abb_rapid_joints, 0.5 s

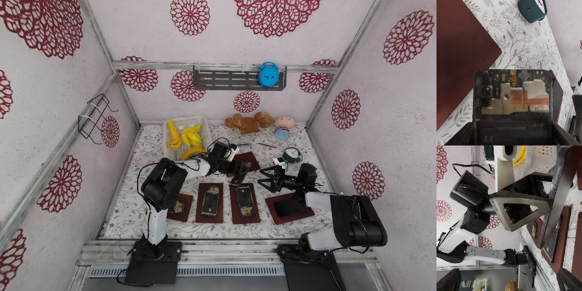R joints 0 85 23 46 -76 73, 272 -138 168, 22 97 -8, 2 -9 -100, 91. L joints -35 113 69 1 34 -30, 351 -58 98, 17 -81 -56, -43 -57 70, 73. Camera -135 67 876, 64 -1 -77, 1 -100 2
T_ROB_R: MoveAbsJ [0.2,84.9,22.8,45.5,-75.6,73.4], vmax, fine, tool0;
T_ROB_R: g_MoveTo 91.2;
T_ROB_L: MoveAbsJ [-34.7,113.0,69.1,0.6,34.3,-30.1], vmax, fine, tool0;
T_ROB_L: g_MoveTo 73.0;

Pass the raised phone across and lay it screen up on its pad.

T_ROB_R: MoveAbsJ [4.4,91.4,26.2,65.1,-76.8,91.7], vmax, fine, tool0;
T_ROB_R: g_MoveTo 91.8;
T_ROB_L: MoveAbsJ [-37.5,103.2,49.4,38.0,30.5,-64.9], vmax, fine, tool0;
T_ROB_L: g_MoveTo 31.6;
